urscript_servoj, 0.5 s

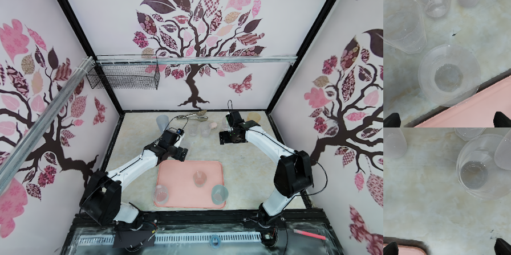R joints 20 99 80 -48 5 14, 385 -180 142, 39 5 -92, 8 -100 -2, 89. L joints -33 85 56 -24 0 -1, 332 110 133, 53 -30 -79, -49 -87 0, 89. Camera -115 40 887, 62 -1 -78, -2 -100 -1
servoj([0.3535, 1.7261, 1.3909, -0.8393, 0.0937, 0.2505]) # right
rq_move(3) # right
servoj([-0.5689, 1.4767, 0.9753, -0.4136, -0.0017, -0.0219]) # left
rq_move(4) # left

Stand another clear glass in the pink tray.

servoj([0.2672, 2.0060, 1.7900, -1.0708, 0.1957, 0.5645]) # right
rq_move(0) # right
servoj([-0.5776, 1.4818, 0.9808, -0.4135, -0.0078, -0.0252]) # left
rq_move(0) # left
